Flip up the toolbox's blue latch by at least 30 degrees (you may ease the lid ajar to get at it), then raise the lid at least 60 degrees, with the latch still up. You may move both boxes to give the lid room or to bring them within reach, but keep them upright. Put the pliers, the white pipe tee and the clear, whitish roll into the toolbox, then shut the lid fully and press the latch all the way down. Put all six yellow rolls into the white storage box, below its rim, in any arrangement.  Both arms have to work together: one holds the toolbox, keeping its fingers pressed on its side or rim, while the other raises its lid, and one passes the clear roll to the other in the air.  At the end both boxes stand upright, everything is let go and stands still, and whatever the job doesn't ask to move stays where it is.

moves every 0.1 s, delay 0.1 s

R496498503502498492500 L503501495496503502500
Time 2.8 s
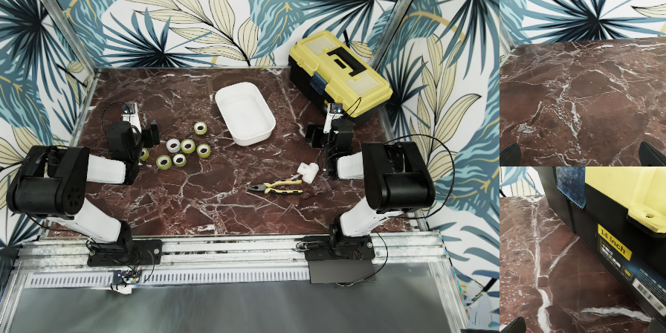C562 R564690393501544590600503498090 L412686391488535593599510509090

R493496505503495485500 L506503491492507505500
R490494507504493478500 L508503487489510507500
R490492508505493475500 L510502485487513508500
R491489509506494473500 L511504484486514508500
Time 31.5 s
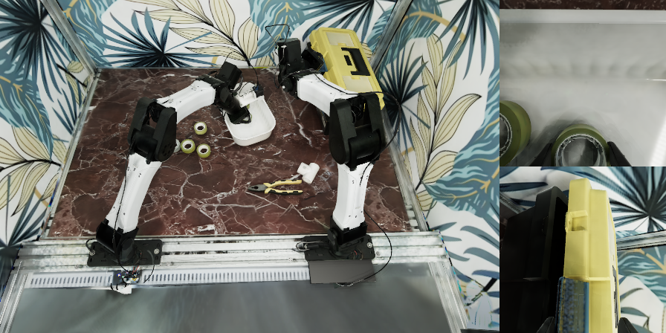C562 R555659434556534575545411507045 L500706412547585521539501408040

L500499500500500500511
L500499500500500500508
hold
hold
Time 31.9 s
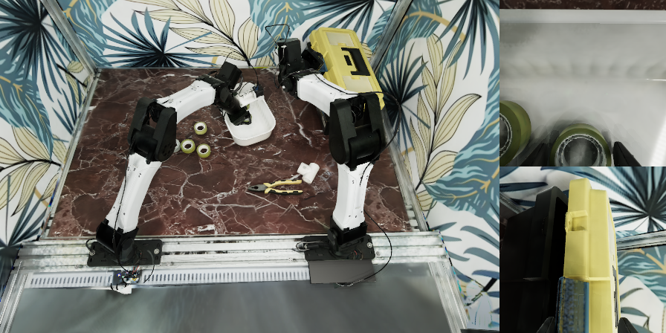C562 R555659434556534575545411507045 L500706412547585521539501408051

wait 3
L494477496
L489455492
L483436482
L480418475
L484432480503500498500
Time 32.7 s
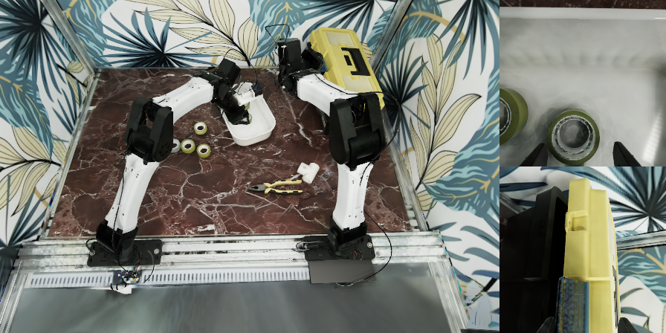C562 R555659434556534575545411507045 L498699408546587519539499408051

L485449480507502498500
L486468479509503500500
L491480477514506502500
L503471486522508501500
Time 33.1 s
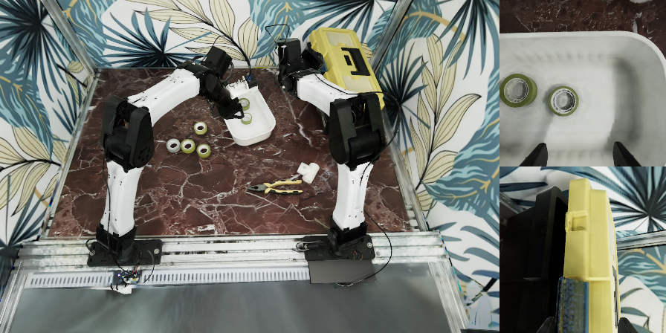C562 R555659434556534575545411507045 L493684400547585522537503407051

L515465493529510499500
L523464495531512498500
L527467496531512498500
L528469498531511498500
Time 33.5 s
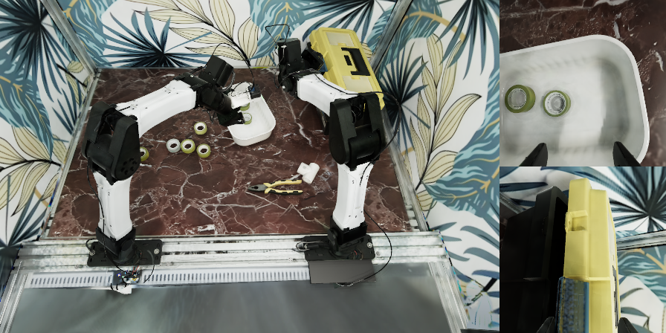C562 R555659434556534575545411507045 L496680393549581532525522406051

L530470498532510498511
L532470498532510497511
L534470499532510497506
L535471501533509496500
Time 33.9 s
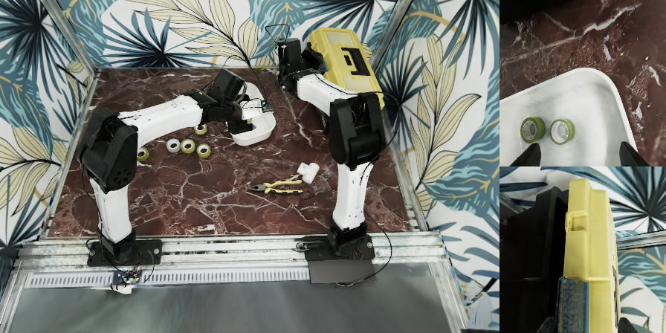C562 R555659434556534575545411507045 L506678389554573543511544411061

L537473501533508495500
L538475500533507495500
L541477502533505494500
L542483503533504494500
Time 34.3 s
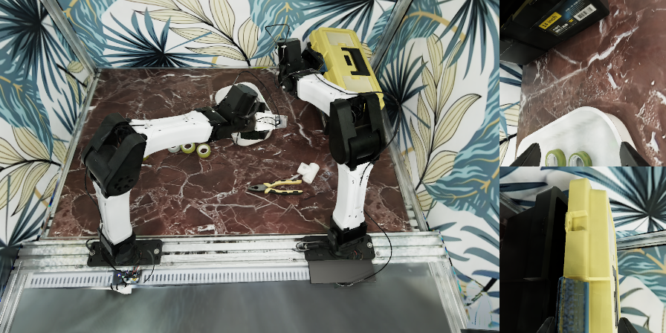C562 R555659434556534575545411507045 L518676385560560553500566425061

L543495504532503495500
L542504503530501497500
L530500505524499497500
L531495504523498495500
